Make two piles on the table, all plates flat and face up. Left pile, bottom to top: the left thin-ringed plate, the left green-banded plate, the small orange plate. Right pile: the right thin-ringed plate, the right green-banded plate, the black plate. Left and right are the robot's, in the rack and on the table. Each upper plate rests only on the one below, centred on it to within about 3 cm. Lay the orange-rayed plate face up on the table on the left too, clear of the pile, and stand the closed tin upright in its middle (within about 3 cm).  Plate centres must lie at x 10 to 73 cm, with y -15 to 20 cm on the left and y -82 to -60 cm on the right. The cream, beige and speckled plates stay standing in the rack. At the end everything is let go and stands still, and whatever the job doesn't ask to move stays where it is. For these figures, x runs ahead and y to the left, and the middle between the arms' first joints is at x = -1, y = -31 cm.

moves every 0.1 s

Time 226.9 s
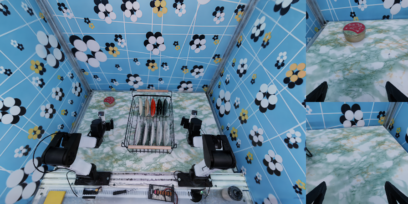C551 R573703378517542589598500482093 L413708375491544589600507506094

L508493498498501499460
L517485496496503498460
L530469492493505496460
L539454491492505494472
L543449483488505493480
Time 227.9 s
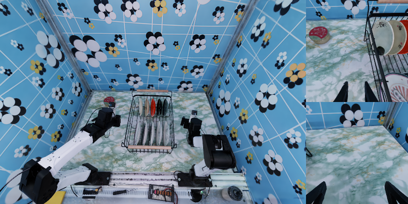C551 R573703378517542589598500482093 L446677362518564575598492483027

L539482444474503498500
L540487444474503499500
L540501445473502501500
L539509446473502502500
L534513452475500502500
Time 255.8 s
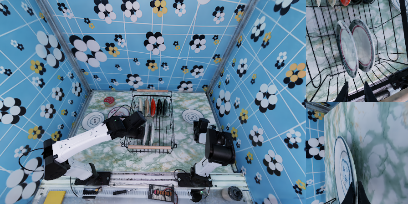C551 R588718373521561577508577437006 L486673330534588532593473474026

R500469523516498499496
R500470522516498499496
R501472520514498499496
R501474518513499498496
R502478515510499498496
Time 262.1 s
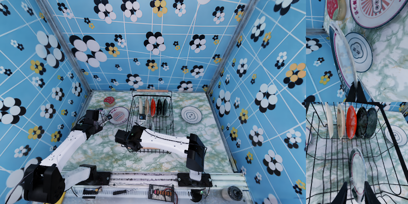C551 R494672338525566571597482483026 L401693357468574559542567438004

R522504496499500484500 L461518528516500520497
R518503495498500487500 L475512528517501515497
R514501496498500491500 L483505529519500511497
R510499497498500494500 L491494529520500507497
R507500498499500496500 L494489529521499504497
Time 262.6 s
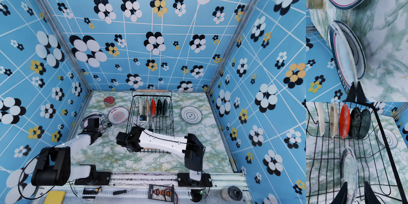C551 R499673337532563570594471483026 L394712358461571559530570436004

R503500498 L495479526520498503497
L495474524518497502497
L495471521517497502497
L495472519515497502497
L495474517514497502497
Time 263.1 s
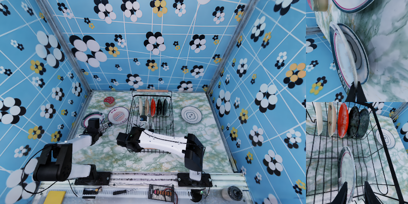C551 R500673337533563570594469483026 L394713360461567563530574439004

L495475516513497502497
L496477515512497501497
L497480512510498501497
L499483510508499500497
L500487508507499500497
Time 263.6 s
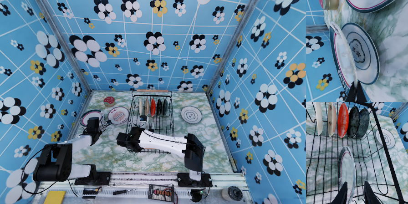C551 R500673337533563570594469483026 L393709363458562567529579446004

L500490506505500500497
L501493504503500499497
L501497502
L501499501
hold
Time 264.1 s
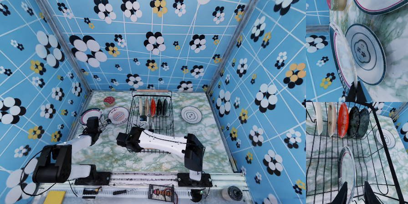C551 R499673337533563570594470483026 L392707364458559569530581449004

hold
hold
hold
L501502500
L501502499
L501502499
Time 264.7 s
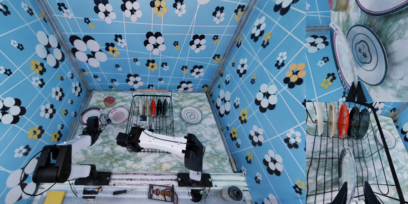C551 R499673337533563570594470483026 L392706364458559569530581450004

L501502499
L501502499
L500502499
hold
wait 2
R504510505 L499510499
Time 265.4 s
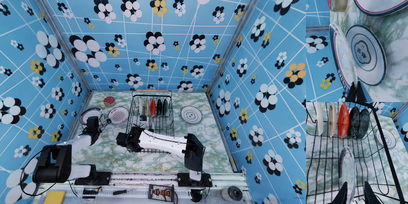C551 R499673337533563570594470483026 L393707364459559569530580449004

R507519510500501501500 L497519499
R512528514 L496526499
R514528517 L496531497499500499497
R511521516 L497529496
R508514514501499504500 L498523498
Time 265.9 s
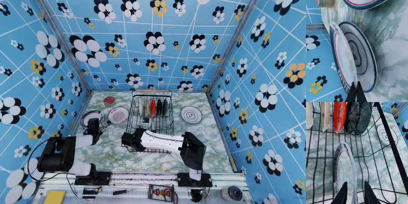C551 R503685341536563569593467482026 L391715364458562566532578447004

R503504510501499505500 L499514499
R503498506501499504500 L500507499
R502495504501499503480 L500507498500501501514
R504495502501499502480 L499510498499501501512
R506495501500500501490 L505512487498501501509
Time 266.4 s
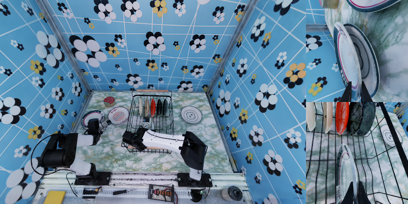C551 R502686343533564570594470483007 L391716366459559570533581451016

R507496500 L511514476496501501500
R504496501500500498500 L518511467496501500500
R500496501500500495500 L522506464497501499500
R496494501500500493490 L528495472498499494511
R494492501500500490494 L533491477496498489511
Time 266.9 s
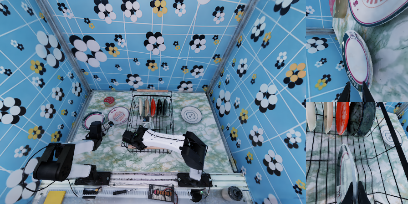C551 R502685343534564569593468483007 L399709362463554576534584457023

R495487502500501492495 L542487483491497482507
R499480502501501494495 L547483490488497477500
R503468502502501497495 L549482493484495473500
R504460502502501498495 L549487491481495472500
R513455508503503502495 L550492490477495471500
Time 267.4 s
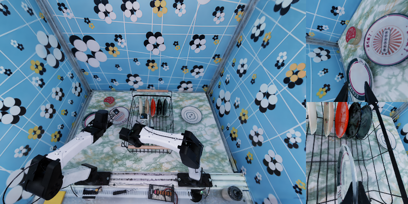C551 R501678344537564568592465483006 L421685369482558579561570463026

R521452514504505506495 L552496491475496471500
R534448519506509512495 L554500493473495472500
R541443522507510517495 L556501493473495472500
R545442522510512522495 L559504494472495472500
R547444522511512525495 L560506496472495472500
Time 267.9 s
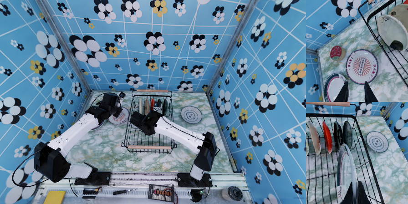C551 R517660351536565567593482468006 L445668377506570572584535459026

R547452524513513527495 L564515498471494473500
R546459526514513528495 L567522499470494473500
R545468528515514529495 L570534500469494474500
R542472531516513530495 L570540501468494475500
R541477536518513531495 L570546502468494476500
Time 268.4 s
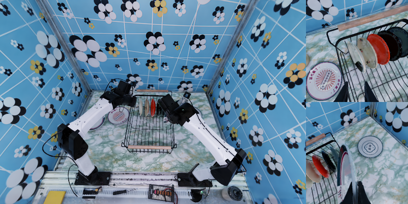C551 R544649358533567567582515445006 L473665387530576558592492462026

R539479539521513532495 L571548503468494477500
R539485542524512532495 L564548500470494479500
R538488545526511531495 L557546498472495482500
R539495546528509530495 L543542493476497487500
R539497548531508529495 L534537493480498490500
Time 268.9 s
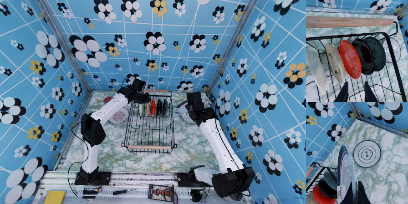C551 R570657365532568566555544429006 L495673394548576544588460475026

R536505548532507527495 L520532489484500495500
R534508548534505525495 L511529487487501499500
R528513548534503522495 L506526487490502501500
R526515548534502519495 L505526488491503503500
R520519548532500516495 L504526488491504503500
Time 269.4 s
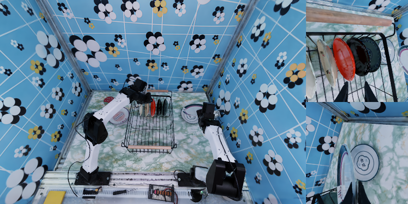C551 R588682369528567569528563427006 L499673394551576541586453480026

R518523548531499513495 L504526488492504504500
R514522544530498510495 L502526488492504504500
R511517542529497507495 L500522489493503504500
R506503540529496503495 L498515492495502503500
R503494540529496501495 L497509495497501503500
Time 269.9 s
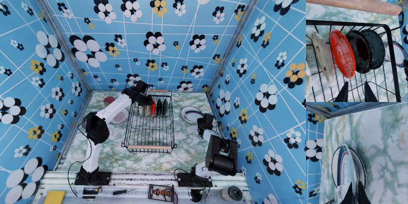C551 R594711371523567570515569429006 L500679391551579535586453480026

R501484538528495499495 L497506497
R500481536526496498495 L498505499
R500475530522496498495 L498503500
R499472526519496498495
R498470523517496498495
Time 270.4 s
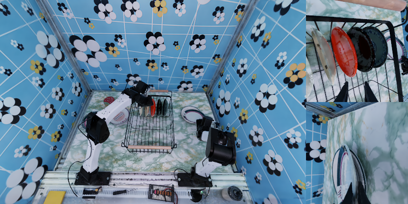C551 R595715375523561576515575436006 L499680391550580533587454480026

R498470523516496498495
R498471523516496498495
R498471523516496498495
R499472522515496498495
R500473519514497498495
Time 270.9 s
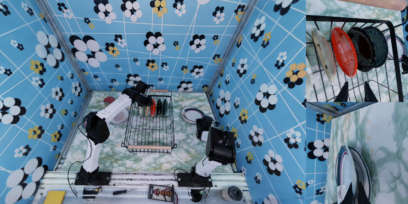C551 R594713377521557579516578439006 L499680390550580533587455480026

R501475517512498498495
R502478514510499498495
R503482511508500498495
R503486508506501498495
R502491505504501499495
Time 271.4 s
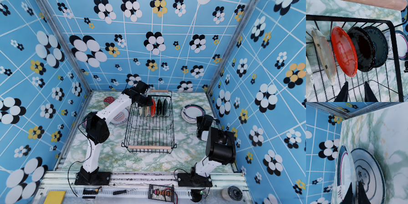C551 R594708381521550584518583447006 L499680390550580533587455480026

R502496502
R502500500
hold
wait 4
R499510501500500499495 L505508505
R497519502502500499495 L510516510
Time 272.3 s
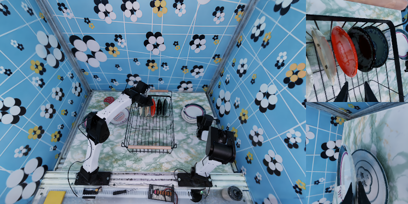C551 R595709382521548585518584448006 L500681391549581533587455480026

R495526503503501498495 L514523514
R493527502503501498495 L518523516
R492521501504501498495 L520512515504500497500
R500500500500500500495 L500500500500500500500
R500500500500500500495 L500500500
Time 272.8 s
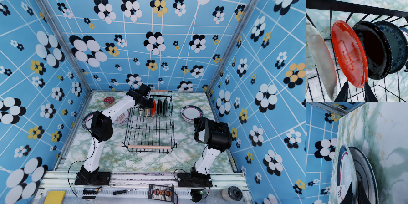C551 R593717384521547586518584450006 L501690392547583530588456482026

R500500498
R498501498
R499502497
R499502497 L500495500501500499500
R499502497 L501490501502500498500
R498502498 L504487503504500497500
R498502498 L507484506505500496500
R499502497 L507484506505499496500
R499502497 L507484506505500496500
R499502498 L507484506505500496500
R499501498 L507484505505500496500
R500501498 L507484506505499496500
R500501498 L507484506505499496500
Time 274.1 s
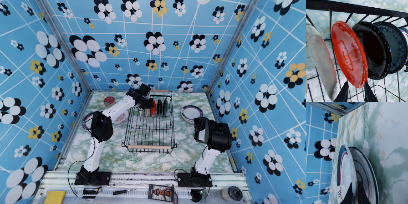C551 R593717384521547586518584449006 L501690393548583531588456482026

R499501498 L506485505505500497500
R499501498 L505486503504500497500
R499501498 L501489501
R500501498 L499491500
L498492500
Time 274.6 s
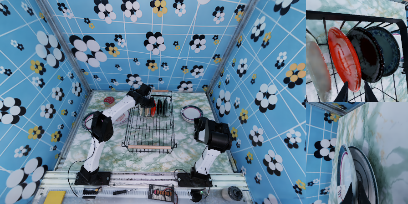C551 R593717384521547585518584449006 L503689394549580533587455480026

L498492499
L498492499
L498492499
L498494499
L499497499
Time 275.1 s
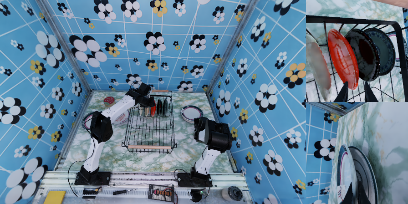C551 R593717383521547585518584449006 L503686394550579534586454480026

hold
L499503499
L499503499
L499503499
L500503499
L500503500
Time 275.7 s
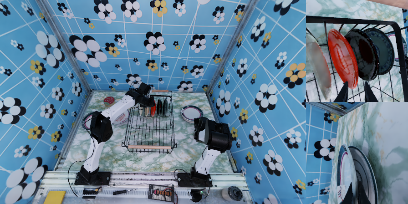C551 R593717383521547585518584449006 L503686394550580534587454480026

L500503500
L500503500
L500504500
L500503500
R498505499502500499495 L501506502
R496509497504501497495 L502509503498500501500
R496508498504501498495 L503511505
R498506501503501498495 L505516505
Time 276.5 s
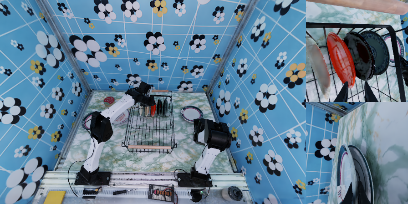C551 R592718382522545587519585451006 L504683395551578536586454479026

R498506504501500499514 L505526504497500502500
R497507505501500500512 L506532504496500503500
R498507495501500500510 L506531505496500503500
R500506484 L507526505497500502500
R502504475 L506521503
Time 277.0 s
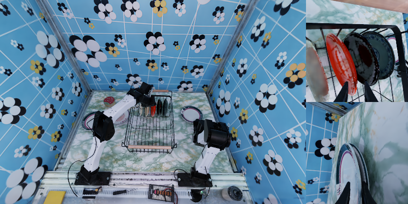C551 R591719380522544587520586452018 L505687396550579534586454480026

R503503470 L505518501
R504496471 L504517500
R503489475 L503518500
R501469485499499499509 L503519500
R500463488497499500509 L503519500
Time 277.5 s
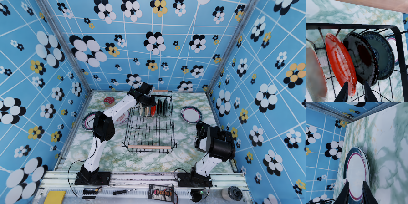C551 R593708372524536590522588459023 L505688396550579534586454480026

R498467488493499502506 L503517500
R498478488489500504500 L502512501
R499495490485500505500 L501504501
R499505491484500505500 L501498501
R499518492485500505500 L500497502
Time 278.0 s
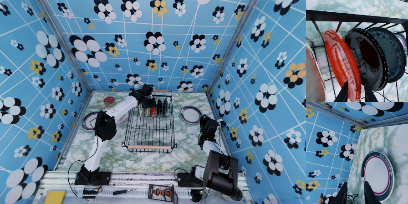C551 R593689370524534591523589461026 L506692396549581532587455481026

R499522493487500504500 L500497501
R500522495489500504500 L500497501
R500516497492500503500 L500498501
R501512499494500502500
R501510500495500502500
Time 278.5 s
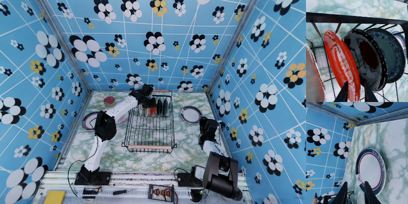C551 R593693368523541588521587454026 L506692396549581532587455480026

R501508500496500501500
R501507500497500501500
R500506500
R500503500
hold
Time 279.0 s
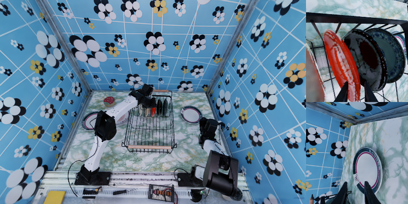C551 R593695368523544587520585452026 L506692396549581532587455480026

hold
hold
L500498500501500500480
L501498500501500499480
L501498500501500499490
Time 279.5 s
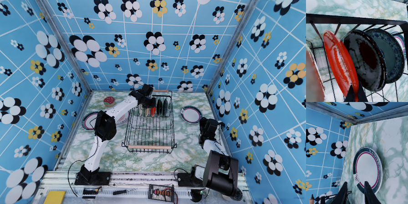C551 R593695368523544587520585452026 L506692396550581533587455480006

hold
L498498500501499497500
L495497500501499495500
R496497503499499498514 L493496499501500493490
R491495505497498497514 L493494498501500492495
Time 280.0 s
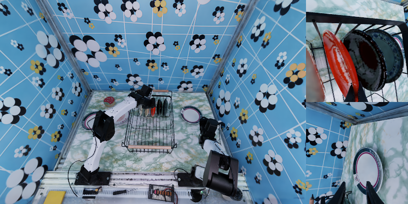C551 R593694369522544587520585452036 L506692396552578535585452480006

R485492509494496494508 L495489492500500493495
R479491510491495492500 L498484487499500495495
R475490509488495489500 L501477479499500497495
R473491508486495487500 L502471472
R472491506484495485500 L501463466500501499495
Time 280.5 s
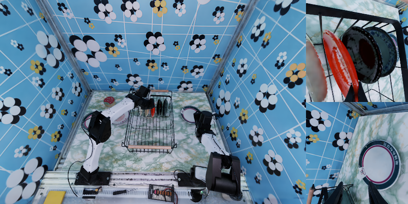C551 R582686376517548586535579449039 L505689392555576535584449481006

R472492505482496483500 L504457462
R472495503481496482500 L504453462504505500495
R472499502479496482500 L502452463506506500495
R474502499479497481500 L498454464507508502495
R474501498479497481500 L496456464508509503495
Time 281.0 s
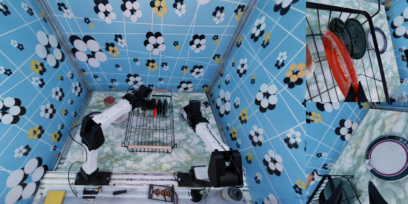C551 R566678383517557580555562444039 L507673379558574535581449473006

R474500496480496480500 L493455463511511505495
R474500496480496479500 L491454462513513506495
R475500495480496478500 L482451461516515509495
R475501494480496478500 L475450462518516511495
R475503493481496477500 L460454467521517515495
